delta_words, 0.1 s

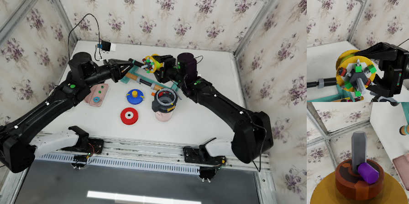R 19 561 519, -69 26 67, -4 92 -39, 60. L -90 513 471, 85 11 52, 52 -39 -76, 21. Camera 839, 2 87 50, 100 -2 0

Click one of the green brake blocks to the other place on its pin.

R right 1 up 2 tipaway 0 close 7 L left 2 down 22 away 14 tipnear 24 ccw 5 tipright 7 close 1
